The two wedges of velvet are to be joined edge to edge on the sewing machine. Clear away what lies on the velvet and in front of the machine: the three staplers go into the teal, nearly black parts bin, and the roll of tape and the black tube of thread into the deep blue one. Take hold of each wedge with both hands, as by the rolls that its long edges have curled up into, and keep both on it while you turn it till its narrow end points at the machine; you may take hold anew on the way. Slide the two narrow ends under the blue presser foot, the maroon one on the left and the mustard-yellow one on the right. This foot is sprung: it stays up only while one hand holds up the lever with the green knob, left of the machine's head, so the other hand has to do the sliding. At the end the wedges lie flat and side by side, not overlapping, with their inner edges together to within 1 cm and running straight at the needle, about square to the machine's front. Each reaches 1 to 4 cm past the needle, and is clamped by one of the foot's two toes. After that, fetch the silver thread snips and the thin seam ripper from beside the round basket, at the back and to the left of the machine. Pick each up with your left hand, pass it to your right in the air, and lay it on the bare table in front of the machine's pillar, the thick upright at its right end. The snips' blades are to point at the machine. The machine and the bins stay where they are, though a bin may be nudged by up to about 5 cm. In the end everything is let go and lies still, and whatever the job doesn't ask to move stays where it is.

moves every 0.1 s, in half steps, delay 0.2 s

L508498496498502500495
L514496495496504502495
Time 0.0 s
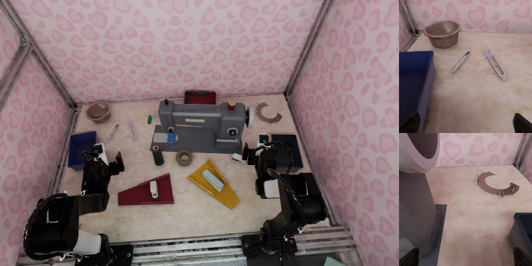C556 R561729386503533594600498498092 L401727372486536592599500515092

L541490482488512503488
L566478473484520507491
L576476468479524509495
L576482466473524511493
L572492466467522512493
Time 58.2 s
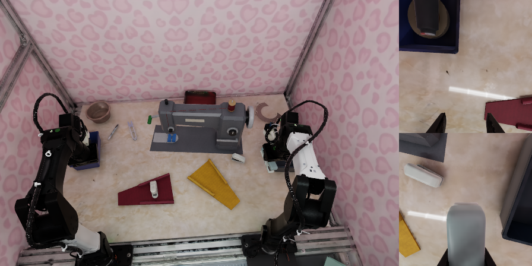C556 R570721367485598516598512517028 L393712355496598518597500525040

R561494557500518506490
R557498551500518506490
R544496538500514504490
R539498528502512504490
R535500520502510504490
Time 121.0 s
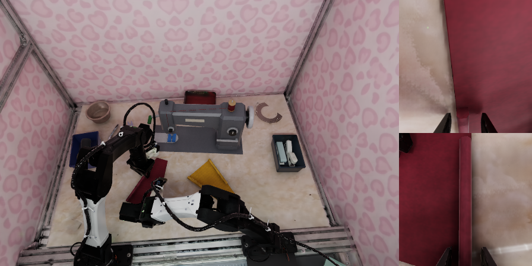C556 R454749327493586551598514488029 L437748356503597476587486454030

R502496502 L500500494
L500500496
hold
hold
hold
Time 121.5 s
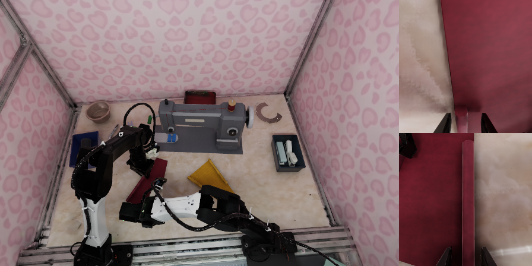C556 R454749327493585551598515488029 L437748355504597475587485454030

hold
R500494500 L500496500
R498488500 L500492502
R496472502 L502476504
R494456504 L504460508
R519430511498492500500 L512436507506508494500
R549414519496484498500 L520420501509516490500
R577418524494478496500 L526426491509524486500
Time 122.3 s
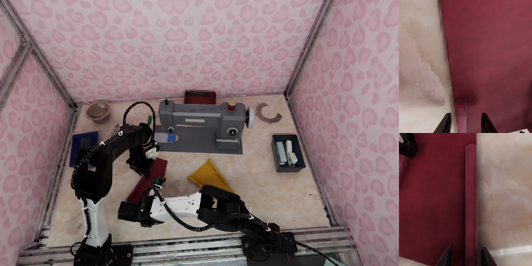C556 R453746327493585551598515489029 L438745356504597474587485454030

R583434526492474498500 L533430490513530485500
R583466522490470495500 L537446490517534483500
R577488516488468493500 L541460488517536483500
R569494516488466495500 L539470488515534483500
R565488518488464499500 L539478490517534481500
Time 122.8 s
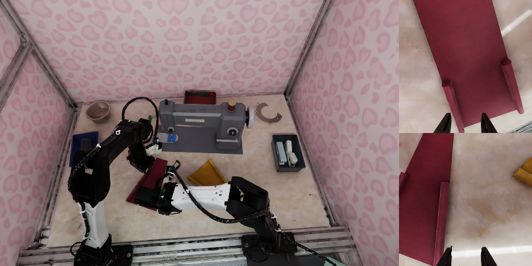C556 R471735334492587549599511498029 L441737354507597476579480442030

R563486517490464503500 L540480496519534481500
R565484518490464503500 L542478496521536479500
R563486517490462503500 L544476500521536479500
R563488517490462501500 L544478498521536477500
R563490515490460501500 L544478498521536477500
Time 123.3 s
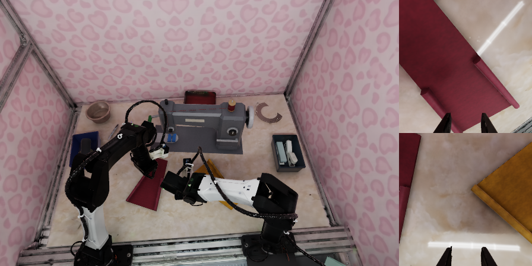C556 R489734339488590542599508512029 L446736351511597478565476428030

R563492513490460501500 L544480498521536477500
R563494513490458501500 L546478500521536477500
R563496513492458502500 L546476502523536477500
R563502513492456502500 L546476506523538477500
R566506510490456501500 L548476509523538475500
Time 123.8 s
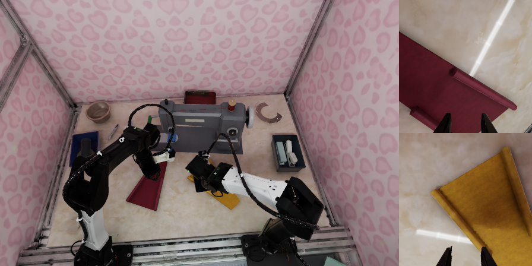C556 R506733345485592535596506526029 L452736349517596480547474416030

R562508509490456501500 L548476511521538475500
R558516507490456503500 L553476515523544473500
R556522505490456503500 L559476519524548471500
R538522498492460504500 L567476524526552469500
R518516495496464506500 L571476530526554467500
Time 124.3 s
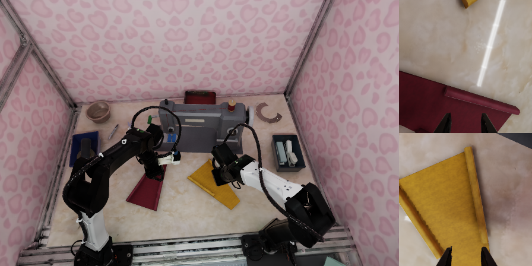C556 R523736351483595527592505540029 L458736349523595482525476406030

R496508492498472508500 L570482532526556467500
R489504489498480508500 L569486530524556467500
R486502493497486510500 L569490526524556467500
R486500493497490510500 L569488522524558467500
R486500495497492510500 L571494518524558467500
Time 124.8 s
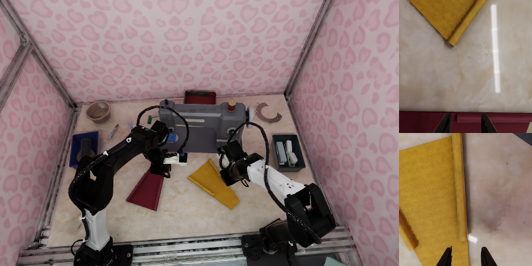C556 R527738351482595524587504550029 L467735354533593483492484402030

R486500493498492508500 L569498514524558467500
R488500495498494508500 L566502510522554467500
R492500498500496506500 L560502507520548469500
R494500500 L554500509520542471500
L544494508515530477500
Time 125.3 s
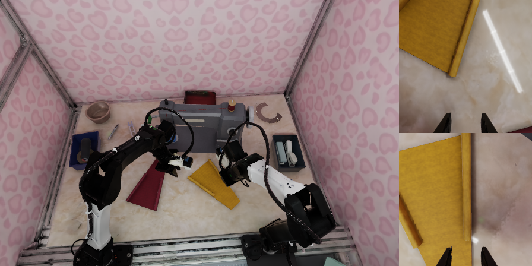C556 R526738350478595522585508553029 L476737355541589478461495408030

L542492508515526481500
L540492508513524481500
L542494506513524481500
L538496504511522483500
L538496504511520483500
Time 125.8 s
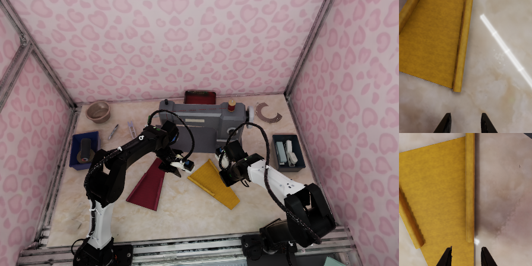C556 R526738350477595522584509553029 L479739356544587476448503414030

L538494504511520483500
L534492506511516485500
L528490505509512486500
L526488505509508488500
L524488505507506490500
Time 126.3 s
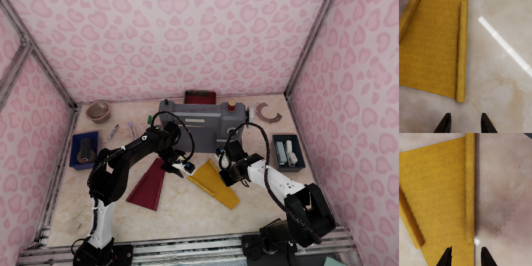C556 R526738350477595522584509553029 L482740355546585475442507419030

L524488505507506490500
L522488503507506490500
L520490503504504492500
L512492503502502494500
L506494502
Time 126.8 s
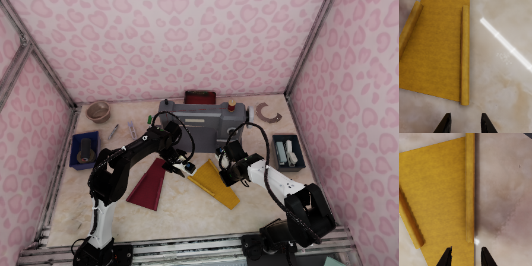C556 R526738350477595522584509553029 L484739356548584475440511421030

L502496502
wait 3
R500506502 L500506498
R500512504 L504510496
R498526508 L510524493
R497538510 L515534487
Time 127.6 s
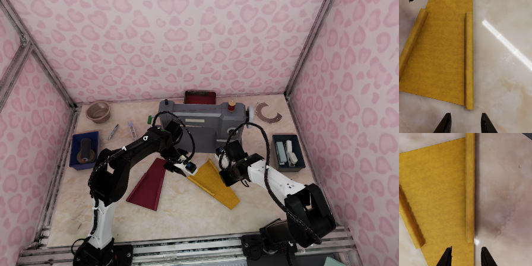C556 R525738350476595522584508553029 L485739356550584476440513421030

R498538508 L511536483
R498538508 L509538482496498504500
R497532510 L507536486496496504500
R497532510 L507534488496496504500
R498532508 L505534488496496506500
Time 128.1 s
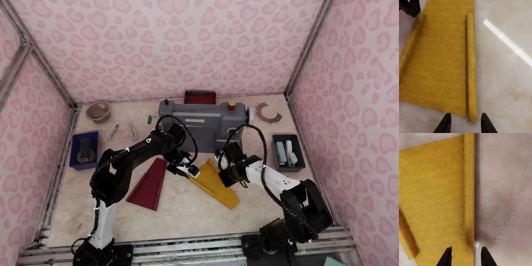C556 R525743351476594523584508553029 L488742355550583477439515422030

R500528508 L503532488496496506500
R498528506 L501532486494496506500
R498528506 L501534486494496506500
R500528504 L499532488496496506500
R500522502 L497528488496496506500
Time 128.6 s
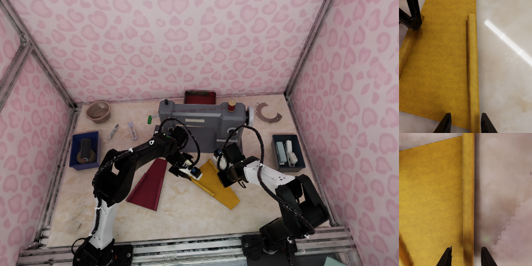C556 R524746353476594523584508554029 L490745354550583477439515422030

R502516500 L495522490496496506500
R502514498 L492518492496496506500
R502514498 L492518492496496506500
R502514496 L493518490496496506500
R502514496 L492516492496498506500
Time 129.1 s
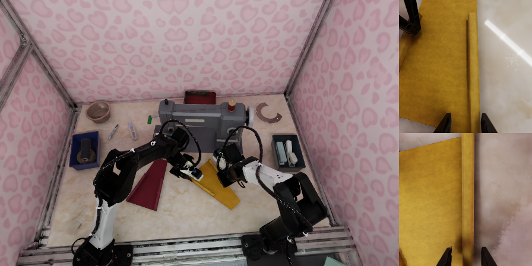C556 R524747353476594523584508554029 L491746354550583477440515422030

R502508496 L494512496
R502504498 L496506500
L496502500
hold
hold
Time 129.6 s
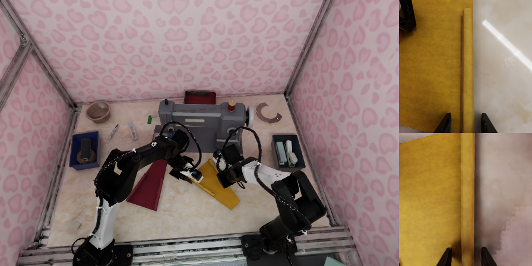C556 R524749353476595522584508553029 L490748353549584476440512421030

hold
R500500500500500500495 L498498500500500500495
R500500500498500500495 L500498498500500500495
R500500500500500500492 L500496500500500500492
R500500502500500500492 L500498500500500500492
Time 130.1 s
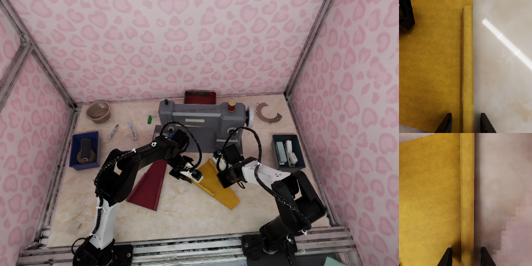C556 R524749353477595522584508553025 L490749353549584476440512421026

R500500502500500498492 L500496500500500500492
R500500500500500500492 L500496500500500498492
R500498500500500500493 L500496500500500498493
R498498502500500500494 L500498502500500498494
R498498500500500500495 L502496502500500498495
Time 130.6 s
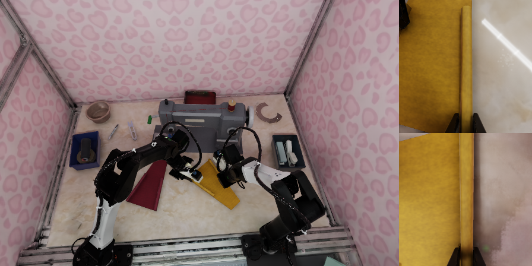C556 R524749353477595522584508553012 L490749353548584476440512421012

R498498502500500500495 L502498502500500498495
R498498500500500500495 L502498502500500498495
R498498500500500500506 L502498500500500498506
L502498500
L502498500
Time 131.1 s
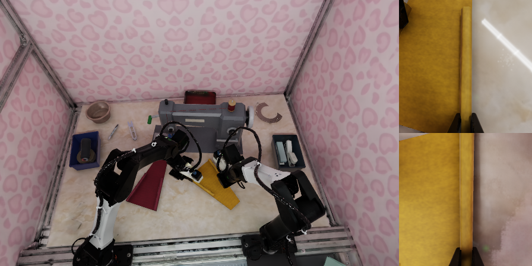C556 R524749353477595522584508553011 L490749353548584476440511421011

hold
R498498502500496500500 L498496498500496498500
R496498502500492500500 L496496496500492500500
R488498503500482500500 L491496483500480500500
R480500505500472500500 L485498473500470500500
R472500506498460500500 L480498463498460500500
R470500508500454500500 L480498461500454500500
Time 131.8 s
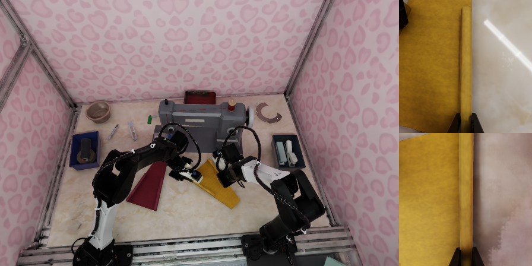C556 R523749353476595520580508559011 L489749351551583479446512417011

R467498510500450500500 L486498461500448502500
R467498510502448502500 L488498461502446502500
R467498512502448500500 L494498464502446502500
R465498512504446502500 L496498466502446502500
R463498512504446500500 L500498468502444502500
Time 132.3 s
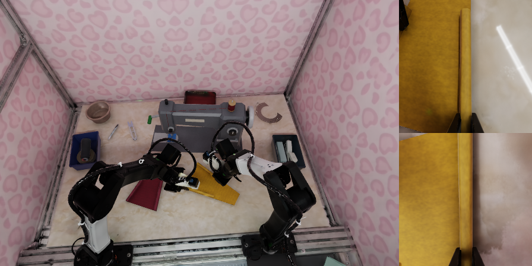C556 R516749354471595510558510581011 L485748341556583495474511404011

R463498510504446502500 L502498466500444500500
R461498510504446502500 L504496466500442500500
R462498508504446502500 L506496466500442500500
R460498506504444502500 L508496468500442500500
R460498506506446502500 L508498468500442498500
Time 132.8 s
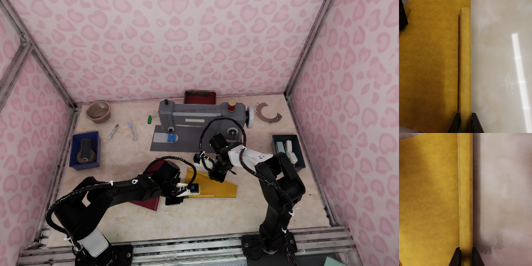C556 R510749355470595499529510595011 L485748333553584513507511401011

R460500506506444504500 L510498470500442498500
R458500504504444506500 L512498471500440498500
R456500502504444506500 L513498473498440498500
R456500498504444506500 L513498475498440498500
R464500498502460506500 L507498482500456498500
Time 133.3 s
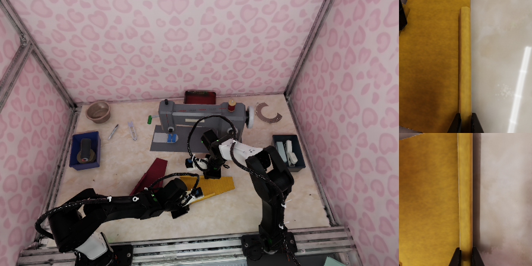C556 R504749356473596489495510599011 L487748326546584530539512409011

R468500498502464506500 L507498486500460498500
R470500498502466506500 L509498490500462498500
R472500498502466504500 L513498491500462500500
R480500501504474504500 L510498497500470500500
R482498501504476504500 L510498499502472500500
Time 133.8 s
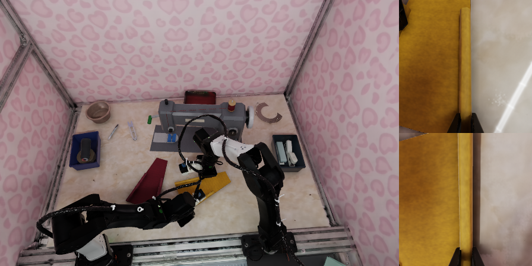C556 R498749354475595482472511595011 L489748322538584540560511421011

R480498501502474504500 L510498499502472498500
R478500501502472504500 L512498499502468498500
R480502501502476502500 L510498499502472500500
R486502499502480502500 L510498499502476500500
R490502501502486502500 L506496500502482500500
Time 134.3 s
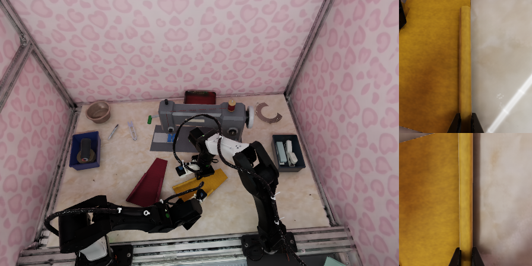C556 R495749354477595479458510590011 L491748321531584545571511430011

R492502504502490502500 L504496502502488498500
R494502504502494502500 L504498504502492498500
R494502504 L502498502502494500500
R496502504502496502519 L502498502502494500520
R496502504502498502519 L502498502502496500520
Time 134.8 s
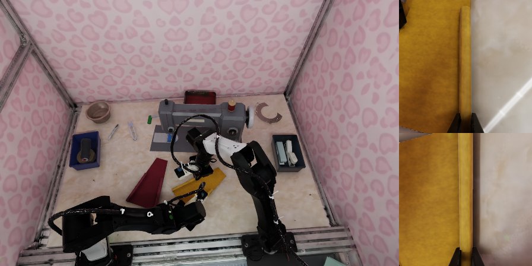C556 R494749354478595477454510588011 L492748320530584546574510434011

R498502502502498502512 L502498504504498500513
R502504494 L505494510
R505504490 L505492510506498498500
R507504490 L505492510
R507504490 L506494508
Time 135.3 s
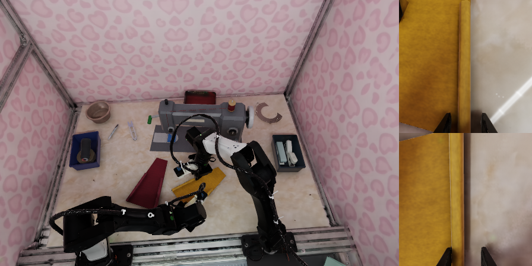C556 R493749356476595480452506588029 L492749319528584546575510435030

R507504490 L504496504
R507504490 L504498504
R504504492
R502502494
R502500496
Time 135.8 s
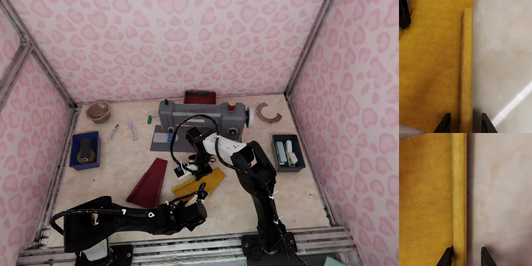C556 R493749355477595479452507588029 L492748320528583548576511436030

hold
hold
hold
hold
R498494500 L498496498
